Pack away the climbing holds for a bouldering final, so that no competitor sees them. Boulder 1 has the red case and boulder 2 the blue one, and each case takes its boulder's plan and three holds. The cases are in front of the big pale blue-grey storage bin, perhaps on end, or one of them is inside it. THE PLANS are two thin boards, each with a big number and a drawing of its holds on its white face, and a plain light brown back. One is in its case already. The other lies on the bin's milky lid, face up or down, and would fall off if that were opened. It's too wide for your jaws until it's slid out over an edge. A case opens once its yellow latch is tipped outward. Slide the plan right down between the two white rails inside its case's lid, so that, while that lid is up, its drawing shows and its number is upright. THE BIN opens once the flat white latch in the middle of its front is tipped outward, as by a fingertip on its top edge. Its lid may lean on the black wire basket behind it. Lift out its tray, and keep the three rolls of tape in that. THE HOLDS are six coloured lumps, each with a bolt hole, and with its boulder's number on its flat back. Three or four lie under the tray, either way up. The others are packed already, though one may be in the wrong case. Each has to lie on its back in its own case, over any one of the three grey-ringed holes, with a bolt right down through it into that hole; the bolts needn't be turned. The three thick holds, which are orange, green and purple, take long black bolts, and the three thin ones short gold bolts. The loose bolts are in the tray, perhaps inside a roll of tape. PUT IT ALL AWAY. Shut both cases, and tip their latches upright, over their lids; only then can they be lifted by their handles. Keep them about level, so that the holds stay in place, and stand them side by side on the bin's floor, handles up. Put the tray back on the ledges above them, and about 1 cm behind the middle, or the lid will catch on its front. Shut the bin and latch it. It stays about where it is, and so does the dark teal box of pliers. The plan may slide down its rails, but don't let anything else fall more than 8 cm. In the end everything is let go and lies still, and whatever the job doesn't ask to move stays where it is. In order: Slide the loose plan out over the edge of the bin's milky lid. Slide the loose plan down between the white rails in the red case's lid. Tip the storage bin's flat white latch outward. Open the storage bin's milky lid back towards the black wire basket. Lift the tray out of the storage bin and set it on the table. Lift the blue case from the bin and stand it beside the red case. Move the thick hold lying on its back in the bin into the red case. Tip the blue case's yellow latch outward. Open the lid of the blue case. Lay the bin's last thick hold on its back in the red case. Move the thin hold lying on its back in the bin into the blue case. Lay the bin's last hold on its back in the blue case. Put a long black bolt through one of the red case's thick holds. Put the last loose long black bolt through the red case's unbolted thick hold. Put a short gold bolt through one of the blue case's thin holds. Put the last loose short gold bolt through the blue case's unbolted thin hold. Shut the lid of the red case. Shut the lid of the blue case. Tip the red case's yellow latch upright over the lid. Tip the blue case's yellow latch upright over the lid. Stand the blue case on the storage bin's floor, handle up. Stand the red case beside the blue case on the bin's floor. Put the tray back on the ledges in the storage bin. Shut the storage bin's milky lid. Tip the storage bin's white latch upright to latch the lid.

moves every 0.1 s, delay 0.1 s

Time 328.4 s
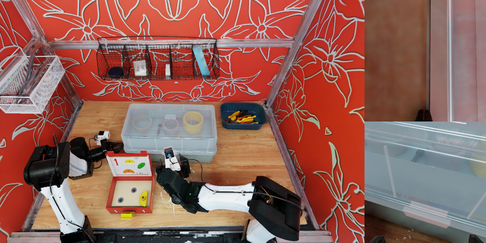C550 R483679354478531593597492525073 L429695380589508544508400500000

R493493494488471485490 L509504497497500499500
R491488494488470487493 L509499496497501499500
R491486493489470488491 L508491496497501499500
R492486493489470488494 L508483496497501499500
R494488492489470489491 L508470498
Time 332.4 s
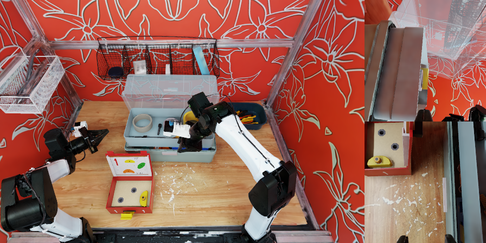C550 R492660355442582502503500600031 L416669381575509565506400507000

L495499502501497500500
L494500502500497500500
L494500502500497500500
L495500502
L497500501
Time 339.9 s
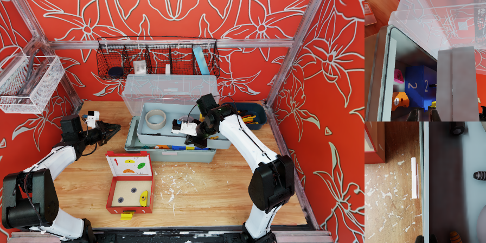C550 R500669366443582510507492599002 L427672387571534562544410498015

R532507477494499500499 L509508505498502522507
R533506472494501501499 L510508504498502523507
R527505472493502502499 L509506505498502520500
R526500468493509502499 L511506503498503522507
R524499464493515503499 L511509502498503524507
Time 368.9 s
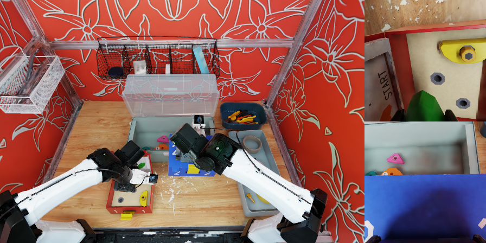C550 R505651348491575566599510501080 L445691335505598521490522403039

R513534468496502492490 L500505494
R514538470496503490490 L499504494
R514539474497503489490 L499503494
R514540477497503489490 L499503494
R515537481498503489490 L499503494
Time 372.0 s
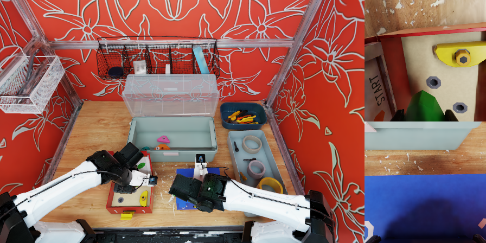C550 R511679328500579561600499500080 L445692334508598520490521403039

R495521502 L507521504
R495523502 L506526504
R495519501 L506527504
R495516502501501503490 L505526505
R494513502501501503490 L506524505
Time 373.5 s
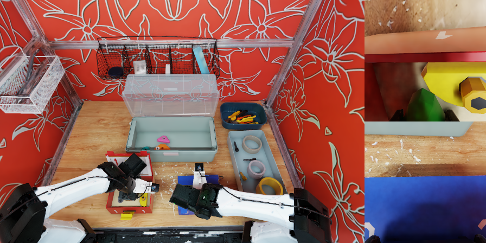C550 R511694329502578563600497500088 L445710334508598520491521403045

R498508497497500502500 L501503500
R501510494495500500500 L500503499
R501509494495500500500 L500502499
R501496490495500500500 L497495497
R501483486495500500500 L495490494
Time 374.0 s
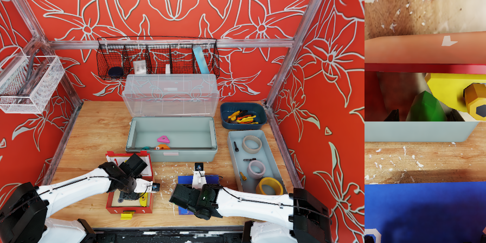C550 R510694329501577564600499500094 L446710334508598520492521403049

R501467491495498499500 L495483494
R498455497496496500500 L495477495
R501463499496496499500 L498478498
R503480496494489494494 L502470503
R504495492492483490494 L505464505
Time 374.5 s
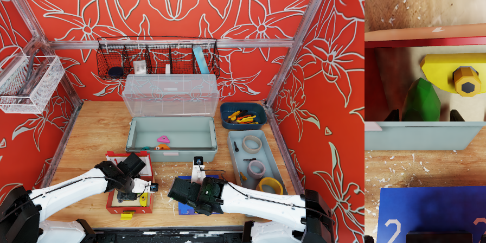C550 R509682329498578563600501502093 L444706332507598519492520402049

R502499491491478488491 L503455505
R499497491491475489494 L498452501500499500500
R498496492491476491491 L483456495499495500500
R497495493492477493494 L472458492498491498500
R497494493493479494500 L465460491498487497500
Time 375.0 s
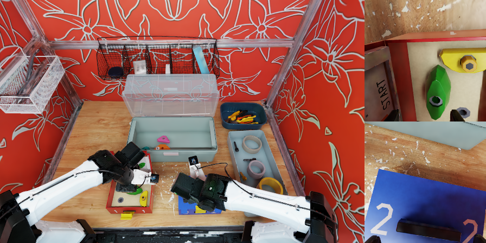C550 R510683327496583555596489524080 L445691335508597522494522403049

R496494493493479494494 L465461493498486495500
R496494493493480494494 L468461494498487494500
R496494494493480495500 L469463495497488494500
R496494494493482495493 L473465495498490494500
R496495493494483496493 L478469494498493494500
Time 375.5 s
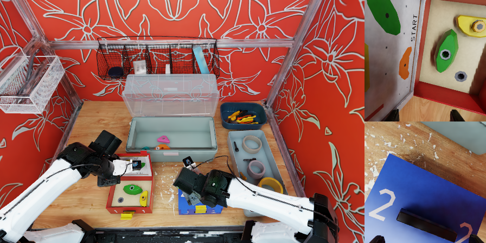C550 R509683326492587548588484545072 L431677336508597524517523404049

R496494494495485497500 L483474492498496495500
R497496494495488498500 L487477493498497495500
R497495495495490498500 L490480493499498496500
R496494495496491499500 L493483494499499496500
R496494496496493500500 L495485494500500496500
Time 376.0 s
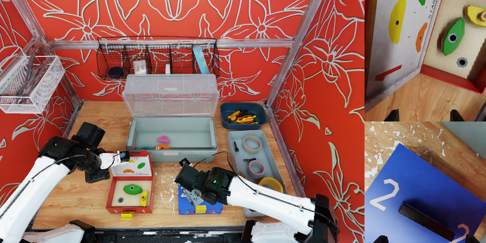C550 R509683326491590543581482556068 L424670336509597524527521406049

R496496495495488497494 L498488495500501496500
R497496495493482495494 L500490496500502497500
R496496494491477493491 L502491496501503497500
R496496493490475492494 L502491497501502497500
R496497491490473491492 L502492497501502497500
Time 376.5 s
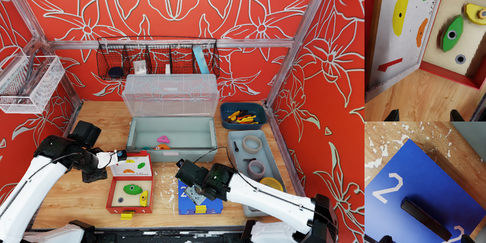C550 R509682325490592537570480569059 L422669335509597523529519406049

R496498490490472491494 L501492497501502497500
R497498491489472491491 L501493498501502498500
R497497492489472491494 L501495498
R496497492489472492491 L501497499
R496497492489472492494
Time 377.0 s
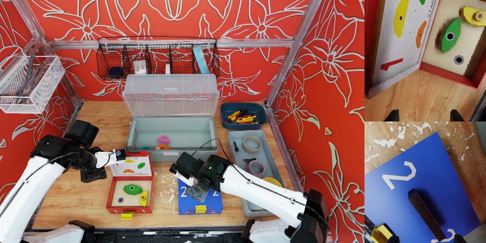C550 R508682325492596527547480586047 L423667335512597523528519406049

R497497491489472492491
R497497490489472491494
R498498488488472491491
R499498488488473491494
R500498489490480494500
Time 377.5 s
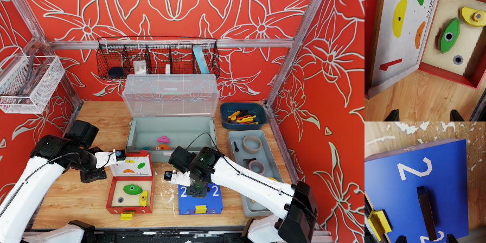C550 R507682325498599516514485598033 L423667334512597523527519406049

R501497490492487497500
R501497491494493499500
R500497492494496500500
R499497493495497500500
R499497493495498501500
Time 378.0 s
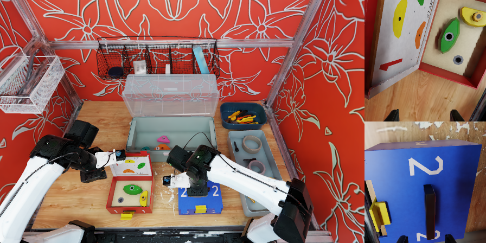C550 R507682324501599512501488599031 L423667335512597523527519406049

R499498494496498501500
R500499496497499500500
R500499497
hold
hold
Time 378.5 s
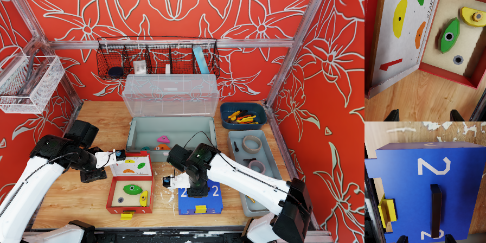C550 R507681322500600508499492600031 L423667335512597523527519406049

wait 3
R502511499
R505522497
R509531494500499500500
R510531493
R506526495502499504500
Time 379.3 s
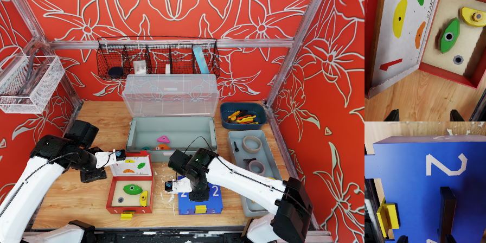C550 R509689320503600505498495600031 L423667335512597523527519406049

R502524496503499505500
R501516489503499504500
R501508482503499504500
R499501477503500504500
R499499476502501503500
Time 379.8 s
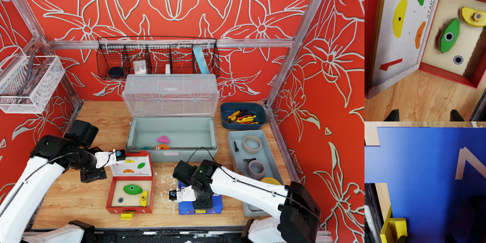C550 R512696315502600506496494600031 L423667335512597523527519406049

R501501477501503501500
R503504477500503500500
R506505478500503500500
R509505480499503500500
R500494487507503500500
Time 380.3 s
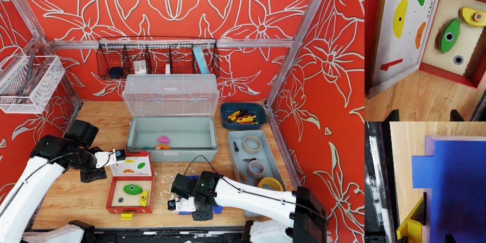C550 R511696308499600508496492600031 L423667335512597523527519406049

R490484493515503500500
R482483495522503500500
R477484502527505501500
R480493506529507501500
R482498508531508502500
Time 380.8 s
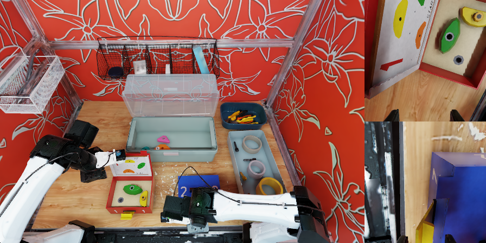C550 R505692302498598522492478597031 L423667335512597523527519406049

R480498509532507504500
R477497509533506506500
R478500509533506507500
R479502509533505508500
R486506514528505509500
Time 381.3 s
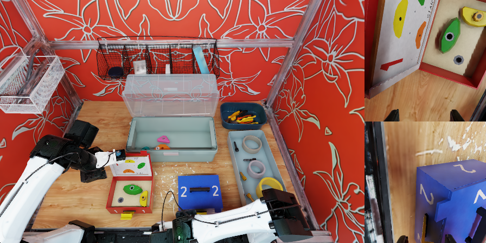C550 R498696300503584555491445583031 L423667335512597523527519406049

R492507517521504509500
R498507519516503508500
R500504516512501506500
R499501516510501505500
R498499516508501504500
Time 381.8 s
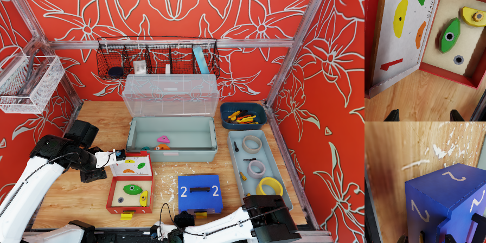C550 R496700303500573568496432573031 L423667335512597523527519406049

R499498517507501503500
R500498517506500501500
R501498516506499501500
R501497516506499501500
R502496514506499501500
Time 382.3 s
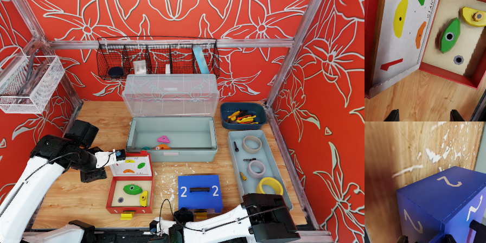C550 R495701306500572569498431572031 L423667335512597523527519406049

R502496511505499501500
R502496508505499501500
R503496507505499501500
R503496507505500502500
R503496507505500502500
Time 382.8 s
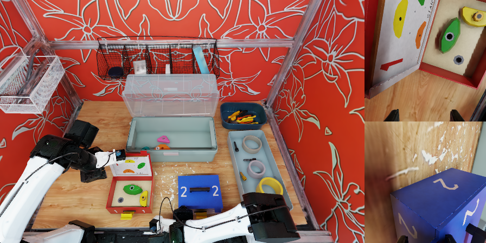C550 R495701308500571570497430571031 L423667335512597523527519406049

R503496505504500501500
R501496504503500501500
R500496502
R500497502
hold
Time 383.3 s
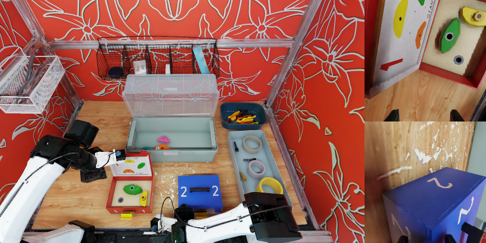C550 R495700309499569573498427569031 L423667335512597523527519406049

hold
hold
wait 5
R503490500
R506480501
R505471503
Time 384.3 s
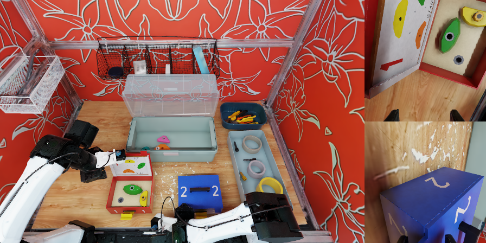C550 R496699310498568573498427568031 L423667335512597523527519406049

R501466504
R500465507
R499466509
R499466511498500498500
R499467513497500499500
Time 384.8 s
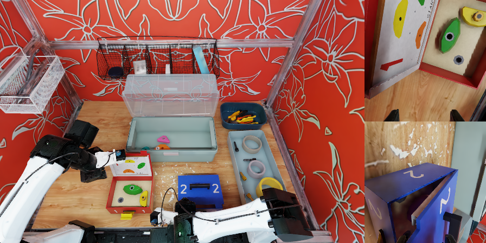C550 R496688312498569573499427568031 L423667335512597523527519406049

R499468514496499499500
R498470515495499499500
R497472516495498498500
R497474517494498498500
R496477516494497499500
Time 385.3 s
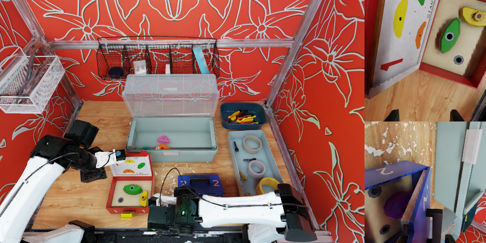C550 R496677318499571571500429571031 L423667335512597523527519406049

R496478516493497500500
R495481516493497500500
R495482516493497501500
R495484516494497500500
R494487516494497500500
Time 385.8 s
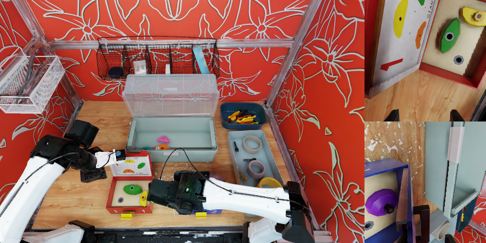C550 R497669328501575566500434575031 L423667335512597523527519406049

R492489517493496500500
R491492518492496500500
R490494519492496500500
R490496519492496501500
R489498518492496501500 L506487503501494498500
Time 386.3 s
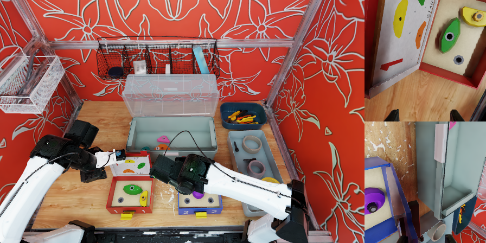C550 R497664335501578562500438578031 L423667335512597523527519406049

R489499516492496501500 L513474506501488496500
R487500513493496501500 L516467508501485494500
R488501513492496502500 L517469511499481493504
R488501514492496502500 L516474513496478494500
R488502513492497503500 L514480513496480495500
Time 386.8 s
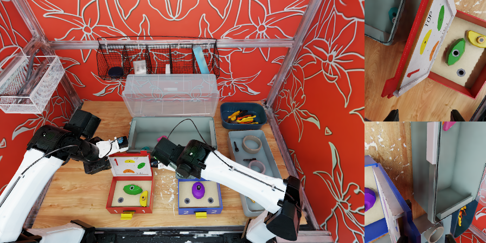C550 R498663344502582557499443582031 L429655340515594529540521411051

R488502514492497502500 L515486518496479495507
R488502515492496502500 L515490522496477495507
R489502515493496503500 L515492524496479495500
R489492506494496503500 L517495529497479495508
R488482498495497503500 L517497531497478495508
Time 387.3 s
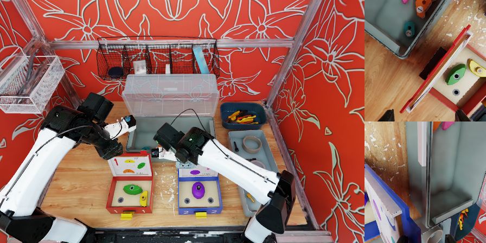C550 R498663350503586552499448586031 L437649349515594530560515422060

R487476494496497503500 L518497530497480495500
R503483490496497502500 L519502531497479495507
R519492486494497500500 L520506531496478495507
R525497485494497500500 L519507527496480496500
R532496486496497501500 L519512525496480497508
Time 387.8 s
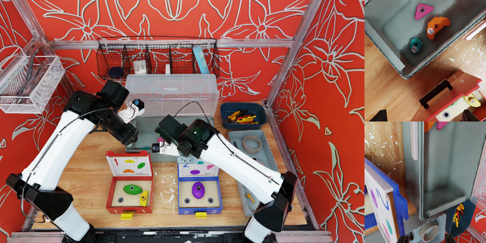C550 R501655350502586551498449586031 L446649362515594531577508437072

R534499487497497502500 L519517520495481498508
R536504487497497502500 L520520519495480498500
R522504491498497503500 L515516515496484499500
R505502495498496504500 L515521514495483500507
R491501499498496505500 L518525513495482500507
